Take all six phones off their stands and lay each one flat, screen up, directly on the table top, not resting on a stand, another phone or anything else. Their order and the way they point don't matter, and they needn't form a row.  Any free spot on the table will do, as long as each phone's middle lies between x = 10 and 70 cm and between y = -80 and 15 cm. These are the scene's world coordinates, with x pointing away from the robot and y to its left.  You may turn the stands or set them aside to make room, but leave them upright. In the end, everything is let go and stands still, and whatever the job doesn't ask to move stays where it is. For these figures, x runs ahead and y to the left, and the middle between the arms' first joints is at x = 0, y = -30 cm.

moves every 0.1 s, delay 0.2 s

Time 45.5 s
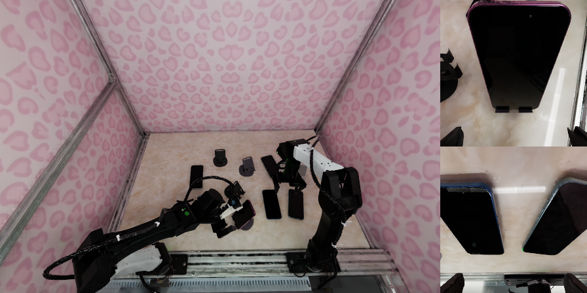C550 R573704348500594467600500498090 L508696317565573519531497405090

L509488503504501493500
L507491503503501495500
L505494502502500497500
L503497501
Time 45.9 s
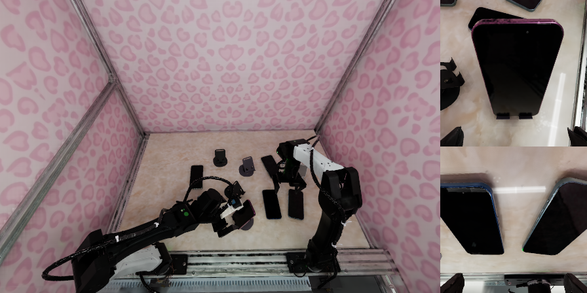C550 R573704348500594467600500498090 L510694318569569520530498405090

hold
hold
hold
hold
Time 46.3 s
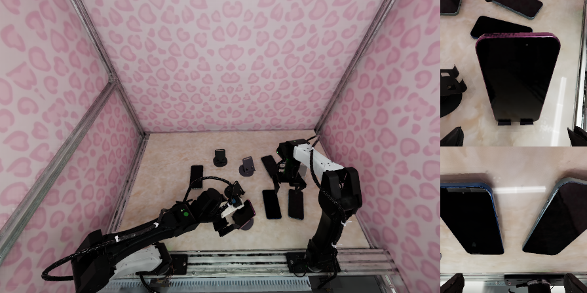C550 R573704348500594467600500498090 L511692319571567521530499405090

L505504501500499499500
L510507502501499498500
L516513503
L517517504
L517515505
L514511505
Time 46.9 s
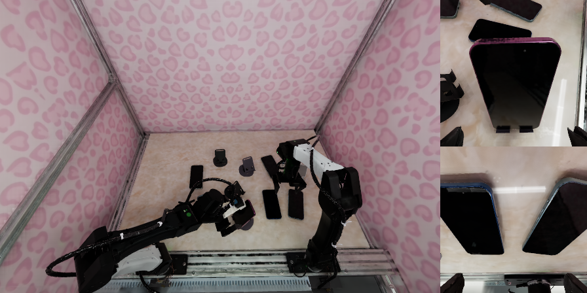C550 R573704348500594467600500498090 L513693319572566521529499404090

L512508504501498498500
L508505503
L507506503
L506507502
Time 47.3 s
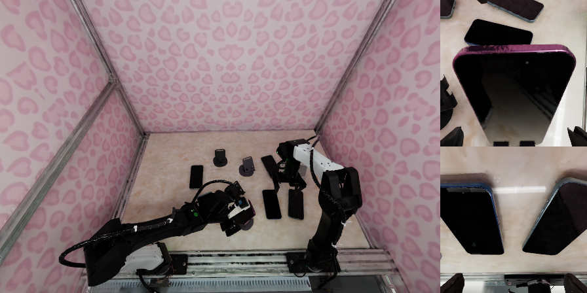C550 R573704348500594467600500498090 L518698320572566522529499404090

L507509502
L507509501
L507508501
L505506501
